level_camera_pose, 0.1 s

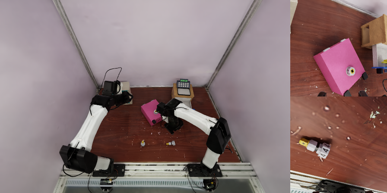R 185 738 319, 24 97 -11, 82 -14 56, 45. L -114 584 480, 46 65 61, 83 -55 -4, 35. Camera 873, -1 77 64, 100 2 0
R546684330524597489582486556045 L471646370546565561583445496035

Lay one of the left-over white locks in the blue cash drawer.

R540689326516599496553495585046 L471646370546564561583445496036
